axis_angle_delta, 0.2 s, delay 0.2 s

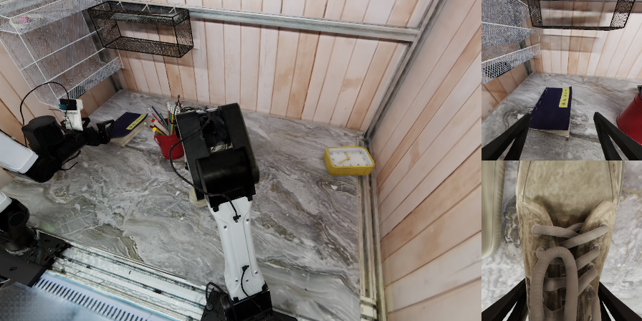R 327 -94 40, 15 -8 -99, -27 -96 4, 79. L 376 318 134, 99 8 -14, 8 -100 5, 93. Camera -103 -319 636, 65 20 -73, 29 -96 0

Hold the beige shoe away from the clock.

right position: -3.6 3.1 3.0; rotation: 0.04 -0.10 -0.99 27.1; gripper: 3.8
